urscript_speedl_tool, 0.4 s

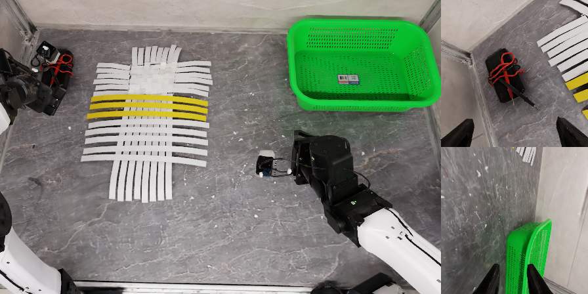R 178 725 333, -17 55 82, -3 -83 55, 28. L -426 745 498, 0 71 70, 82 39 -41, 88. Camera 859, 1 92 40, 100 -1 0

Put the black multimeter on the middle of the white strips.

speedl(in_tool([0.003, 0.000, -0.001, -0.01, 0.00, -0.01]), a=5) # right
rq_move(173) # right
speedl(in_tool([0.057, -0.074, 0.121, -0.09, -0.16, -0.89]), a=5) # left
rq_move(0) # left
